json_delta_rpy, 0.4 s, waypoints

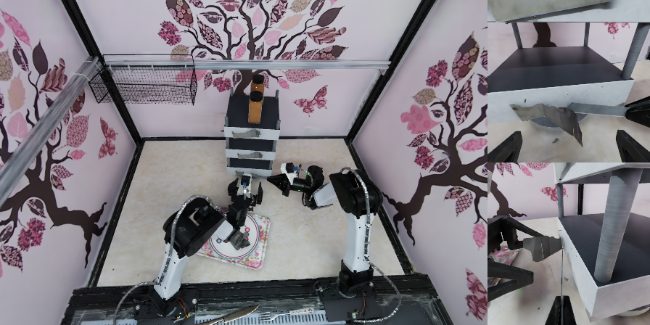R 414 -97 88, 35 93 -8, 94 -35 -2, 2. L 398 0 94, 94 -31 -12, -32 -95 0, 93. Camera -112 80 870, 62 -7 -78, -9 -100 2

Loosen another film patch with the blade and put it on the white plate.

{"right": {"position": {"x": -0.5, "y": 11.7, "z": 7.8}, "rotation": {"roll": 0.0, "pitch": -0.4, "yaw": 1.5}, "grip": 0.00}, "left": {"position": {"x": -0.7, "y": 1.4, "z": -1.1}, "rotation": {"roll": 0.5, "pitch": 0.0, "yaw": 0.2}}}
